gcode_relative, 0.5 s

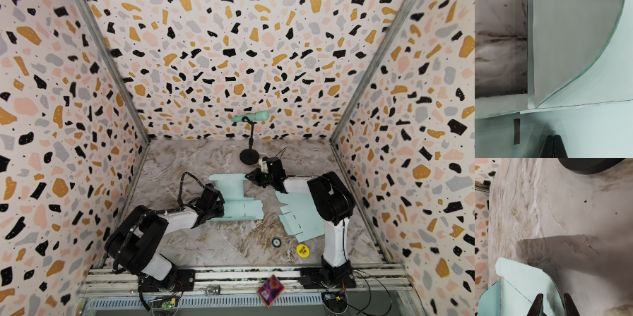R 441 -22 50, 47 69 -55, -1 -62 -79, 16. L 285 125 16, 49 -30 -82, 1 -94 35, 0. Camera -129 63 868, 65 -3 -76, -2 -100 2

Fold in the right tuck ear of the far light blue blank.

T1 G91 G1 X0.5 Y-0.1 Z-0.3 A0.0 B0.1 C-0.1 S0.0
